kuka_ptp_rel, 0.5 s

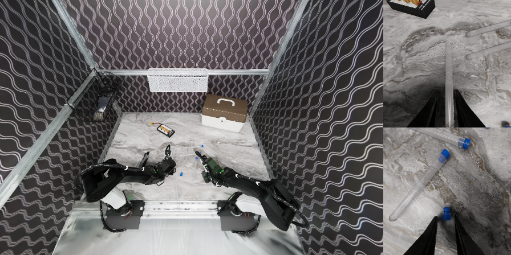R joints 41 67 23 -18 7 12, 197 -155 19, 42 22 -88, 47 -88 0, 30. L joints -54 91 30 8 -29 -32, 259 88 19, 69 -13 -71, -19 -98 -1, 31. Camera -135 -57 891, 63 0 -78, 0 -100 0

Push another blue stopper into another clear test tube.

R: PTP_REL {A1 0.21, A2 -0.02, A3 0.12, A4 -0.05, A5 0.10, A6 0.20}
R: GRIP(29.5)
L: PTP_REL {A1 -0.05, A2 0.12, A3 0.14, A4 0.00, A5 -0.03, A6 -0.05}
L: GRIP(29.6)
